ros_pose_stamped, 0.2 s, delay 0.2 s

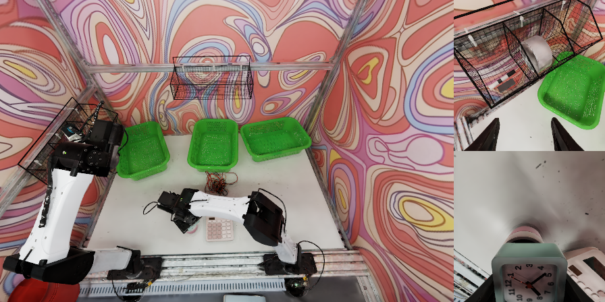R 159 92 91, 14 12 -98, 70 -72 1, 61. L 269 375 394, 48 69 -54, 81 -58 -1, 54. Camera -122 -65 881, 64 0 -77, -2 -100 -1
right_pose: {position: {x: 0.1586, y: 0.0924, z: 0.0907}, orientation: {x: -0.922, y: -0.376, z: -0.089, w: 0.029}}
right_gripper: {position: 0.0610}
left_pose: {position: {x: 0.2692, y: 0.3750, z: 0.3943}, orientation: {x: -0.782, y: -0.398, z: -0.424, w: 0.224}}
left_gripper: {position: 0.0545}

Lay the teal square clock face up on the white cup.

right_pose: {position: {x: 0.1553, y: 0.0981, z: 0.0806}, orientation: {x: -0.920, y: -0.380, z: -0.092, w: 0.033}}
right_gripper: {position: 0.0479}
left_gripper: {position: 0.0543}
